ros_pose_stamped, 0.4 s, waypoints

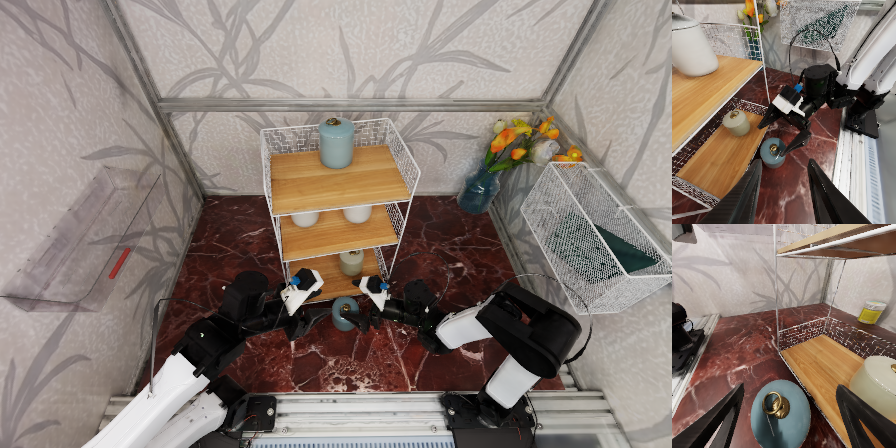R 244 18 125, 34 92 -19, 94 -35 -2, 94. L 174 93 255, 41 -81 -41, -89 -46 2, 48. Camera -118 66 880, 63 -1 -77, -1 -100 1
right_pose: {position: {x: 0.2439, y: 0.0184, z: 0.1252}, orientation: {x: -0.638, y: -0.434, z: -0.519, w: 0.368}}
right_gripper: {position: 0.0940}
left_pose: {position: {x: 0.1736, y: 0.0931, z: 0.2551}, orientation: {x: 0.722, y: -0.429, z: 0.459, w: 0.289}}
left_gripper: {position: 0.0477}

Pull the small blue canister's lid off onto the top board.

right_pose: {position: {x: 0.2381, y: 0.0243, z: 0.0564}, orientation: {x: -0.618, y: -0.466, z: -0.504, w: 0.383}}
right_gripper: {position: 0.0949}
left_pose: {position: {x: 0.1736, y: 0.0931, z: 0.2551}, orientation: {x: 0.722, y: -0.429, z: 0.459, w: 0.290}}
left_gripper: {position: 0.0475}
